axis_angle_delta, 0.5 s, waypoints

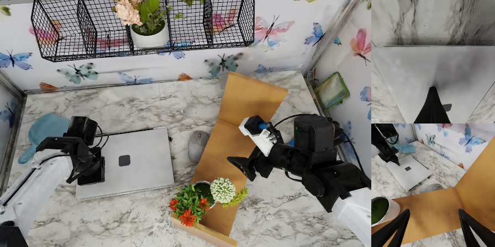R 372 -174 192, 56 60 -58, 73 -68 0, 93. L 401 244 35, 9 0 -100, 100 4 9, 0. Camera 151 1 767, 47 -6 -88, -12 -99 0

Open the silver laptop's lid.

right position: 0.0 0.0 0.0; rotation: -0.83 -0.07 0.56 0.4
left position: -1.7 -0.4 -1.2; rotation: -0.03 0.99 -0.14 3.5
